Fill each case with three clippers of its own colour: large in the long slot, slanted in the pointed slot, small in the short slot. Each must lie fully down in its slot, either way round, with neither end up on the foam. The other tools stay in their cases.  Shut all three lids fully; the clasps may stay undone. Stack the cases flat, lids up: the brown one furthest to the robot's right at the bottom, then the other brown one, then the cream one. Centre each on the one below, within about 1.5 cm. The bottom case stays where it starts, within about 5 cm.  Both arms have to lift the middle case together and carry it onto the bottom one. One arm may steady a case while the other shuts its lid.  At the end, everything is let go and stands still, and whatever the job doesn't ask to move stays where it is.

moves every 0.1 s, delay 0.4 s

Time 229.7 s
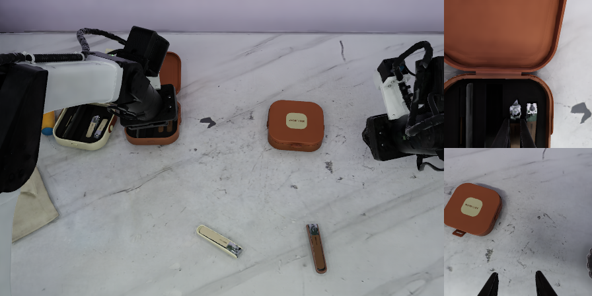C553 R564657373484578561597500525038 L468679399512590543599484505011

L483518484491497506490
L483518484491497506490
L483518484491497506490
L483518484491497506490
L483518484491497506490
L484518485492497505490
L485517485492498505490
L485517485492498505490
L486517485492498505490
L486517485492498504490
L486517485492498504490
L486517485492498504490
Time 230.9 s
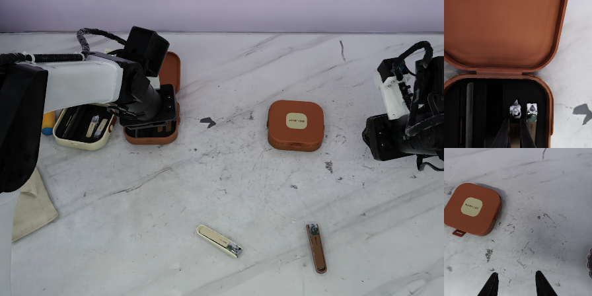C553 R564657373484578561597500525038 L467679399511589543599485505011

L496503494497500501514
L506488503503501497507
L505474503502501497505
L507458506504501496500
L517444497504501497500
L527431491506501497500
L544437475508501497505
L560450460509501497505
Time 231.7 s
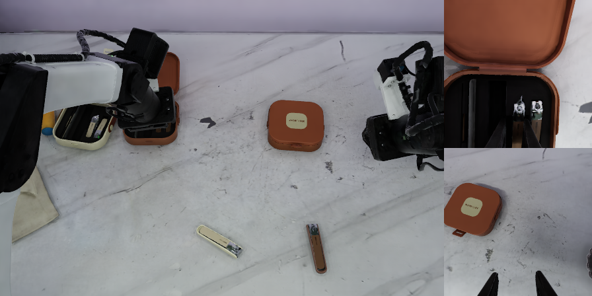C553 R564657373484578561597500525038 L466679398509591541599487506018

L566468448507500498508
L563483444505498499505
L558485447505496499507
L556482450506495498500
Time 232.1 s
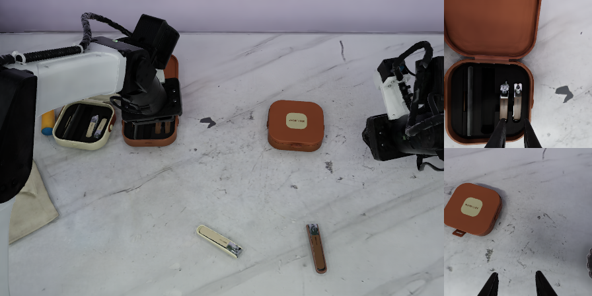C553 R564657373484578561597500525038 L473669392508591541599488506020

L557480450507494498507
L557480449507494498500
L559482450506494498506
L559486451505494498500
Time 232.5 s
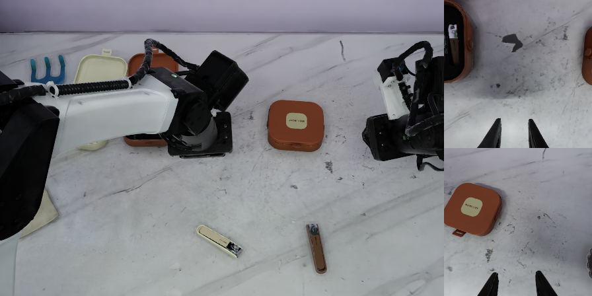C553 R564657373484578561597500525038 L494669372506591542600492502029

L557492450504493499507
L554494448503493500505
L553494448503494501506
L551494448503494501500
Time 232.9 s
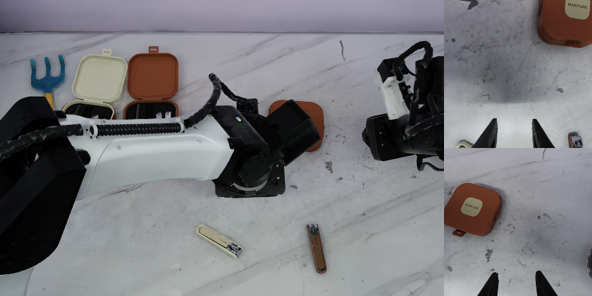C553 R564657373484578561597500525038 L513666354505588546600493502037

L533504462502494501500
L516514476501495502500
L499511490500496502500
L498500502501496500500
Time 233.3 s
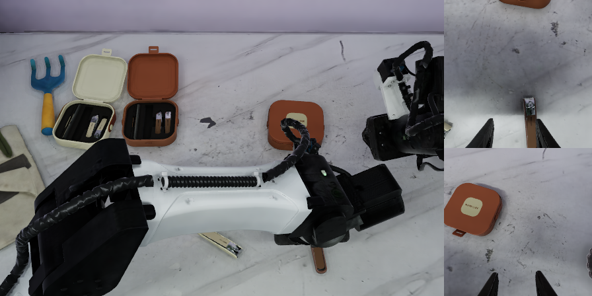C553 R564657373484578561597500525038 L534668336504587549600493503044

L501491503502498498500
L502489503
L502489502
L502489502
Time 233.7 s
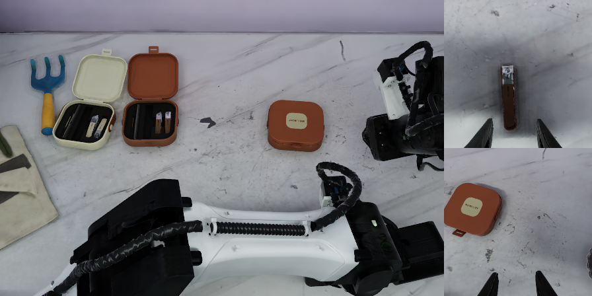C553 R564657373484578561597500525038 L540674326501587549600496506045

L502490501
L502490501
L502490501
L502490501
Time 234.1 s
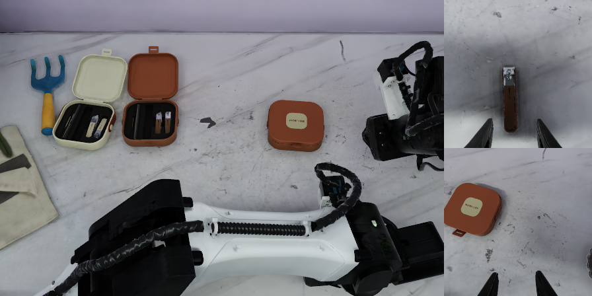C553 R564657373484578561597500525038 L540674327500586550600496507045

L502490501
L502490501
L502490501
L503490501
L503491501
L503491501
L503492500
L503492501
L503492501
L503492501
